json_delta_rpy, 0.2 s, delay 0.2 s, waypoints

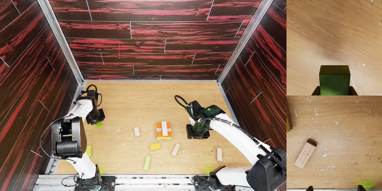R 200 -208 135, 1 0 -100, 1 -100 0, 48. L 327 339 67, 8 4 -100, 42 -91 0, 29. Camera -109 62 881, 62 0 -78, 0 -100 0

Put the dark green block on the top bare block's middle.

{"right": {"position": {"x": -6.4, "y": -8.2, "z": -2.6}, "rotation": {"roll": -0.2, "pitch": 1.0, "yaw": -0.2}, "grip": 0.55}, "left": {"position": {"x": 0.1, "y": 0.0, "z": 0.1}, "rotation": {"roll": -0.1, "pitch": 0.2, "yaw": 0.1}, "grip": 0.20}}
